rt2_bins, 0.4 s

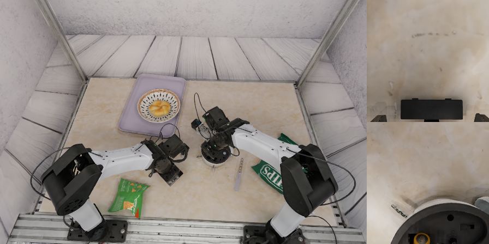R 304 -83 80, 22 23 -95, 75 -66 1, 24. L 221 72 29, 15 -14 -98, -70 -71 -1, 71. Camera -96 -1 867, 55 3 -83, 4 -100 0

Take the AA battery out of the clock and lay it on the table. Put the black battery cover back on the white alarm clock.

0 128 128 122 128 128 128 189 129 127 122 128 128 128 47
